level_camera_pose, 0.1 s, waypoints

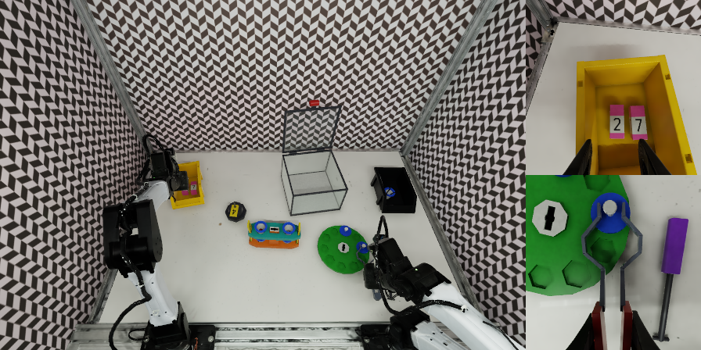R 326 823 279, 2 92 40, 100 0 -5, 27. L -324 779 616, -9 73 68, 99 0 13, 42. Camera 886, -1 77 63, 100 1 0
R581706320502592540600500495027 L419695404491573568599500513042

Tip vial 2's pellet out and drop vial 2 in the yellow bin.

R581706320503592540600499496027 L419694404491572568599500513042
